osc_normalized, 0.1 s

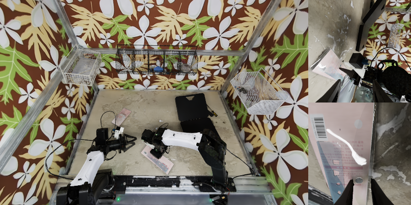R 161 18 34, -3 -2 -100, 80 -60 -1, 29. L 201 171 131, 33 -89 -32, 21 -27 94, 51. Camera -103 56 882, 63 0 -78, 1 -100 1

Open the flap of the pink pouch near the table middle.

[0.068, 0.062, 0.075, 0.061, 0.041, -0.080, 1.00, 0.000, 0.000, 0.000, 0.000, 0.000, 0.000, -0.07]
